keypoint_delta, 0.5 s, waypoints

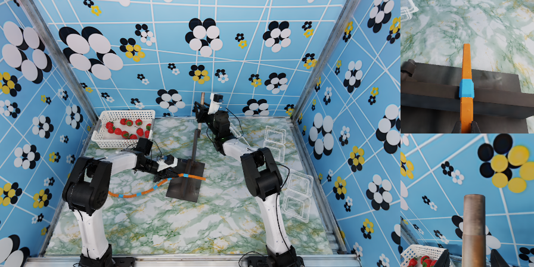R -7 672 710, -49 -8 87, 76 45 47, 37. L -113 837 436, 86 50 -7, -7 -2 -100, 10. Camera 909, -1 78 62, 100 1 0

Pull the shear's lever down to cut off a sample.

R496482493516498507471470483 L503504500499501503498501494
